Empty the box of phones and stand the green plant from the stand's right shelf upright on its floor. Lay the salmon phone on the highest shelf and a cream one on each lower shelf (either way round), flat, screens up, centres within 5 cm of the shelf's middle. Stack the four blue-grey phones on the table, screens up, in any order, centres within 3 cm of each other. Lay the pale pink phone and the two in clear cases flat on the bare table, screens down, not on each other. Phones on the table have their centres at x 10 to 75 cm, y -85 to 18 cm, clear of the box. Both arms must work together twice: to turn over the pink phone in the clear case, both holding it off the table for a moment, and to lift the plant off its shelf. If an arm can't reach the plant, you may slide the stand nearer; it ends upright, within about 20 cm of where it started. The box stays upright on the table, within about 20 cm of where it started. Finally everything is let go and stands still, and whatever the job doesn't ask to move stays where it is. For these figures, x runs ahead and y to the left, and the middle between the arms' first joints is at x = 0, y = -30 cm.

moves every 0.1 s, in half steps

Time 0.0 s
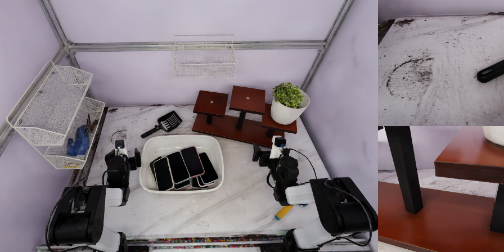C551 R584690379495516599600504504089 L430696375483531594599508515090

L518496494490502490500
L534494485478502479500
L553486470466502468500
L567480463455502460500
L577492447440502455500
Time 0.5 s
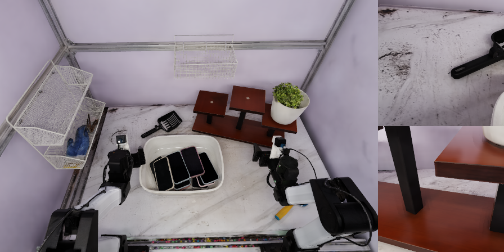C551 R584690379495516599600504504089 L438689373491542590599495512090

L580510433425500449500
L585518418415500447500
L590516405409498446500
L587512398411498448500
L583512397414498451500
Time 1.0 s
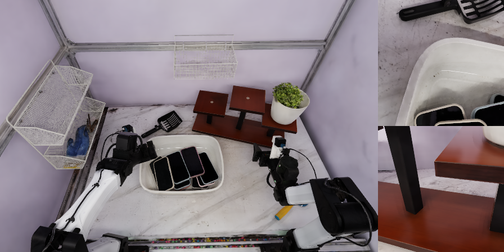C551 R584690379495516599600504504089 L456682364512573567594469517090

L558550418433496467500
L539582441453496480500
L521572459471498490500
L511546476483498494500
L508512491495500497500
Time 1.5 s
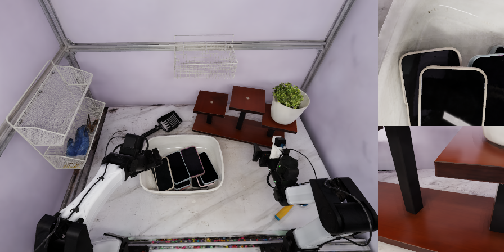C551 R584690379495516599600504504089 L461691356519586548590465527090

L507502497
L507502497
L507502497
L505502497
hold
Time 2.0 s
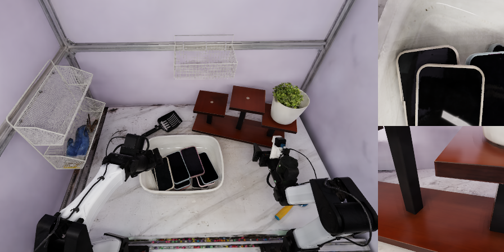C551 R584690379495516599600504504089 L462691356520586548590464526090

hold
hold
L515526499
L531552498
L539570500502502500500
L536570506
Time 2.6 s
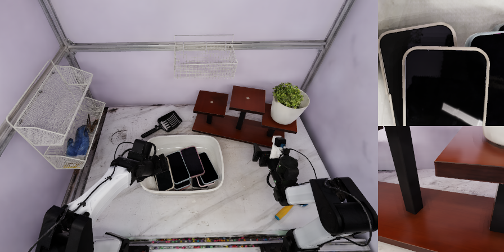C551 R584690379495516599600504504089 L468701353523587543590464524090

L524550520510496502500
L518534528512494501500
L512522529512494501500
L504522521508492502500
L499526512505494503500
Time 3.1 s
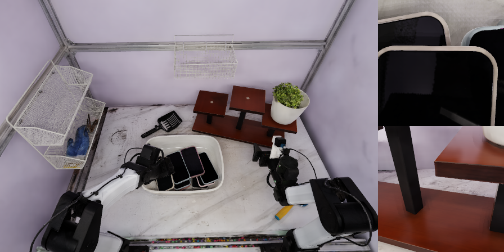C551 R584690379495516599600504504089 L473708355524586545590463524090

L501522513505494503500
L498512512505496503500
L496506511505496503500
L492500510505496503500
L492502507503496505500
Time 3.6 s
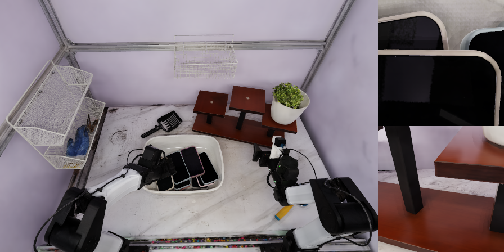C551 R584690379495516599600504504089 L474710356524585547589462523090

L491502504503496505500
L491504504503496505500
L491502502
L493502503
hold
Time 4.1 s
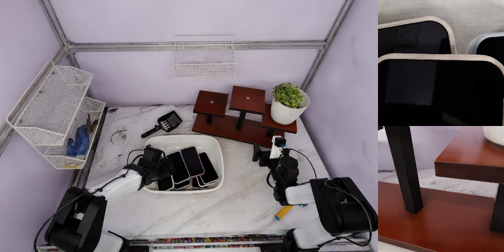C551 R584690379495516599600504504089 L473710356522585548590464524090

hold
hold
hold
hold
L500500498498500500473
L500500498498500500473
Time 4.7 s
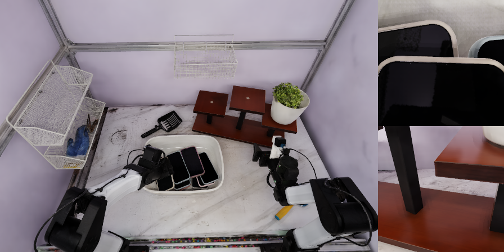C551 R584690379495516599600504504089 L472710357521585548590464525076

L500500498498500500487
L502500498498500500488
L502500498498500500488
L502500498498500500488
L502476498
L502450498
L502402498500502500490
L502356498
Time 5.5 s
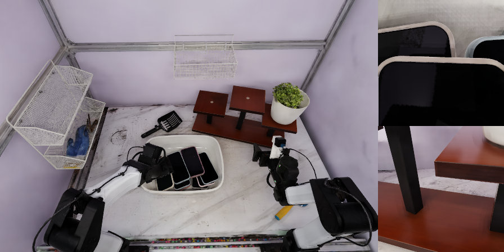C551 R584690379495516599600504504089 L472705356519587545590466526076

L511322506513506499490
L516312512518508502490
L537344537523514509490
L550374562529518516490
L568410592536522522490
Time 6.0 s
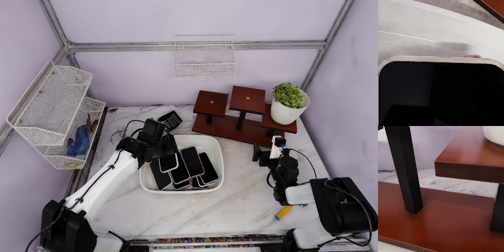C551 R584690379495516599600504504089 L480675364522581555592465515076

L578430613541522527490
L588432625551522527490
L597416639560522525490
L602404646569522523490
L603398651571520521490
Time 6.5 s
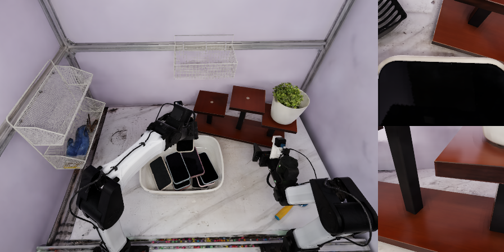C551 R584690379495516599600504504089 L499672386519572566598481493076

L603398651574520520490
L603398649576520518490
L598404644572520515490
L591408638568518515490
L570424615556512508490
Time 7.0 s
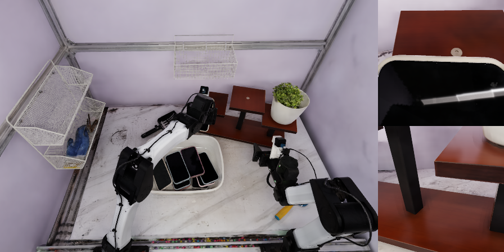C551 R584690379495516599600504504089 L519670412522553582597500474076

L548438594543506501490
L524440560531502496490
L512434541528500494490
L504430528524498493490
L504426528524498491490
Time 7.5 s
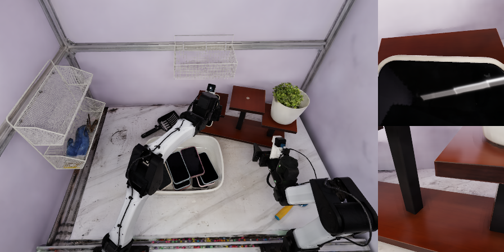C551 R584690379495516599600504504089 L524672419523548584596505471076

L504430528524498491490
L504440528522498492490
L503442525520498492490
L503440523520498492490
L502436519520498492490
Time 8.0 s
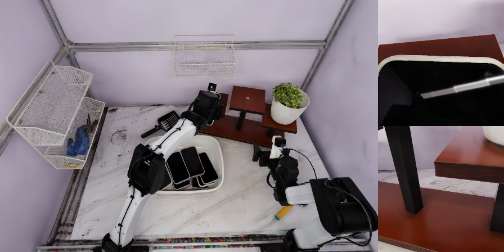C551 R584690379495516599600504504089 L525672421523548585596505471076

L501434516521498490490
L501436516520498492490
L500436518520498492490
L501438516520498492490
L499450514516498491490
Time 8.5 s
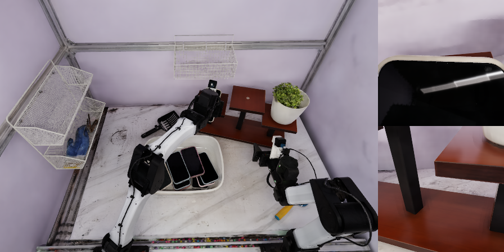C551 R584690379495516599600504504089 L525667422524542587596504471076

L498472508509498496490
L495486503
L496492501
L496494501
L496496499
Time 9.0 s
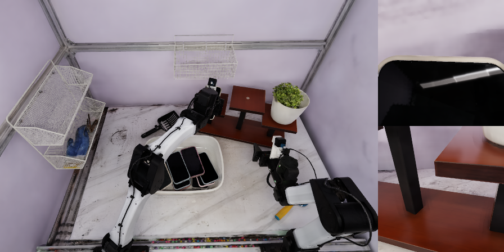C551 R584690379495516599600504504089 L525665423524539589596504472076

L498496500
hold
hold
hold
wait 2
L500500498500500500506
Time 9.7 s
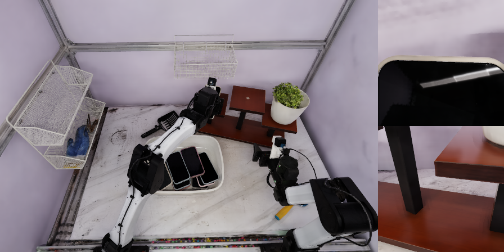C551 R584690379495516599600504504089 L525664423524539589596504472076

hold
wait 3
L505512507
L506524518
L511536527
L515550536
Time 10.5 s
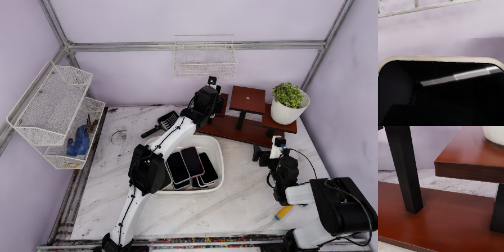C551 R584690379495516599600504504089 L526663424525537590596503472076

L513568535
L512576531
L509570524
L509574524
L511582523494502501500
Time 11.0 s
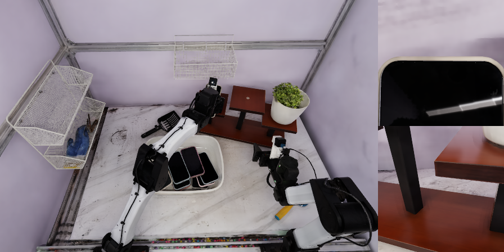C551 R584690379495516599600504504089 L527667429523536590596504473076

L511590523494502501500
L510588519492504500500
L509586516491504502500
L510586512489504502500
L508586510487504503500
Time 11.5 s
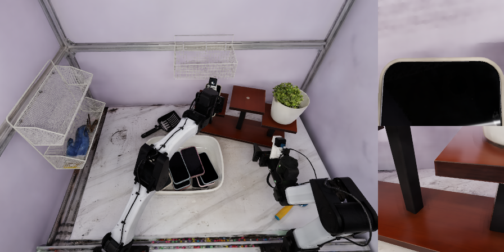C551 R584690379495516599600504504089 L527667430523533591597504474076

L508586510487504503500
L508586510487504503500
L509582508487504503514
L508576502487504505514
L503552495487502505509
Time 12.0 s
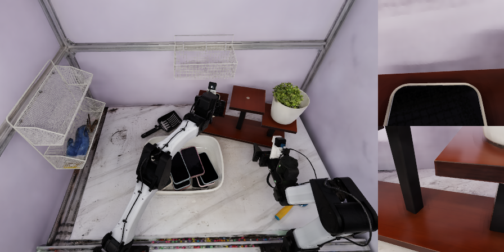C551 R584690379495516599600504504089 L528675433525534591596502473088

L500520490492502507500
L498520489492502509500
L498520489492502509500
L491490463492500509500
L483460437492500509500
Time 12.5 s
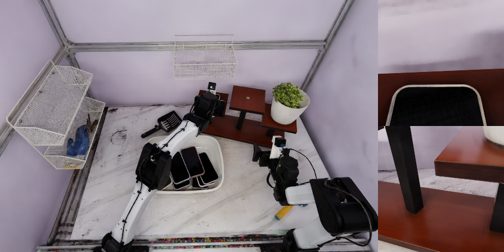C551 R584690379495516599600504504089 L527676431524536590596501473088

L458428411492506507500
L444394396497512503500
R466508507485494501500 L422364394508520493500
R432514512473488502500 L407350398515526487500
R392512508457482501500 L398346405523530478500
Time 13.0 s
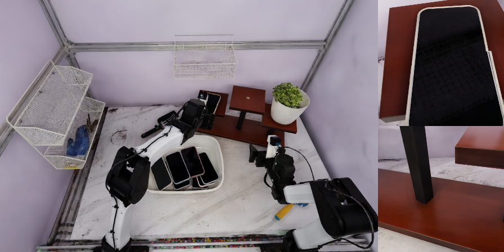C551 R577692380490524597599505509089 L512673407531551580593503462088

R375506500449480499500 L392342414530532474500
R369516480436482493500 L400346411534534473500
R373532465425484486500 L412350406536538473500
R372542448418486481500 L419354401538540473500
R376542437417488476500 L418358397540542476500
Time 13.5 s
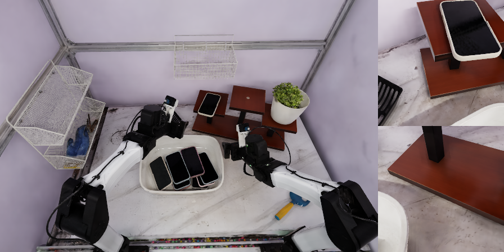C551 R545687379473552581596508526089 L487661388549544575585494449088

R379550423417492468500 L417366392542542476500
R386554412418494462500 L418376386541542478500
R394544402423496459500 L419386381541542480500
R401532397430498456500 L420396377539542482500
R413520398438500454500 L427404374538542484500
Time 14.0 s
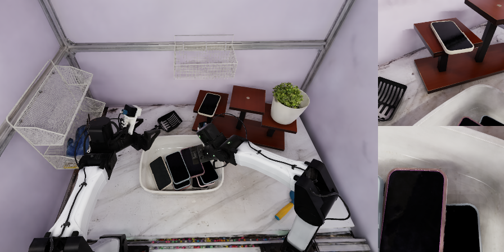C551 R512689367477584549593505535089 L463648369565526572576489436088

R424514398443500453500 L435414374536542485500
R442512398450502455500 L459424385535538487500
R455512396455502454500 L477432397533536491500
R475518395461502455500 L501444427528530496500
R487520397464502458500 L514448452524522501500
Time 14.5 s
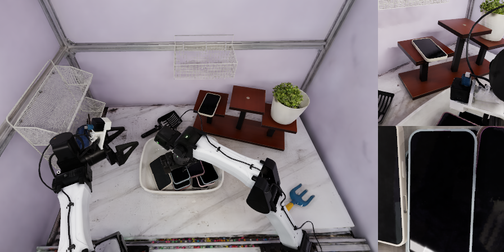C551 R490688352491596528592497539089 L452642353576511564565488425088

R519538420471504463500 L516458471522514505500
R537550449480506471500 L512462480521508507500
R545544469484506478500 L510460484521504508500
R532520484490504488500 L507458485521504508500
R515488495 L504462489519502508500
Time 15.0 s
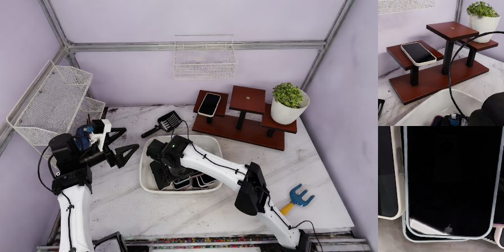C551 R491697343505598517591489540089 L454640350579509561561490422088

R511480498 L503470495515500507500
R513480499 L498478500511500506500
R513480497 L498486502505498503500
R511480498 L498494502
R509482498
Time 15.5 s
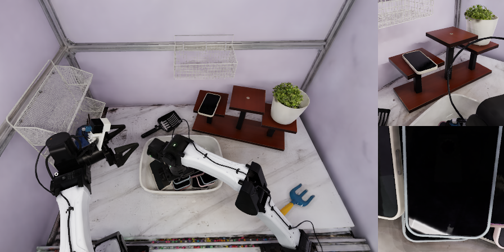C551 R492696344504598517591489539089 L454636350579507561561497421088

R507486495 L498504502
R505492497 L498504502
L498504502
L498504502
L500504502
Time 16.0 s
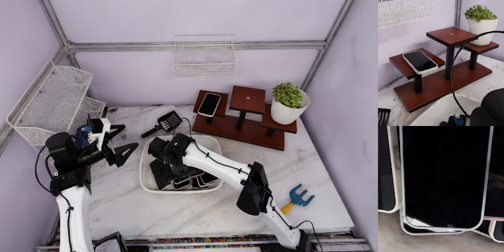C551 R492694343504598517592489539089 L454636350579507561561497421088

hold
hold
L500504502
hold
R501530506
R502556511502498502500
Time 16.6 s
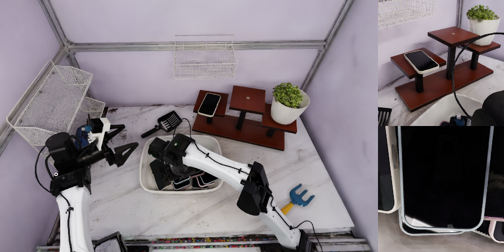C551 R493696343505598517592489539089 L454636350578507562562497421088

R501568513
R495560515503498507500
R484538517506496511500
R483524515506496511500
R485518511506496509500
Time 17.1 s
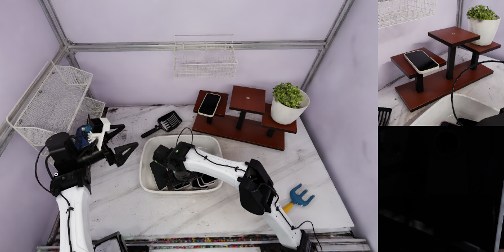C551 R495708344506599516592489538089 L454636350578507562562497422088

R488518510505496507500
R492514507503496505500
R492508507
R495502505
R495502505
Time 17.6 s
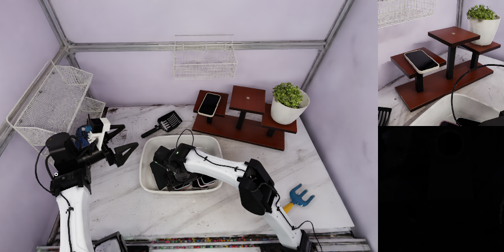C551 R495709344504599517592490539089 L454636350578507562562497422088

R495502505
R495502505
R495502505
R497502505
R497502503
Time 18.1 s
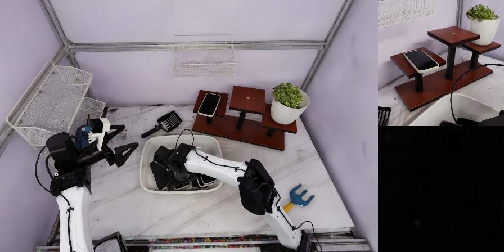C551 R494709344503598517591490540089 L454636350578508562562497422088

R497502503
R498502502
hold
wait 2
R497502505
R495504513
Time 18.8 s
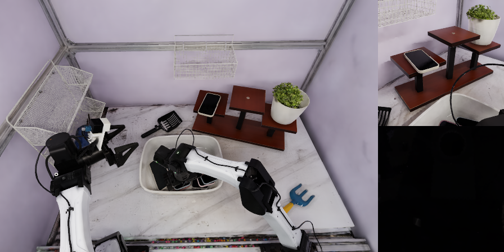C551 R494709345502598517591491540089 L454636350578508562562497422088

R492502519500502500494
R491504523500502498494
R495512513
R504526501494500491500
R510532492492498488500
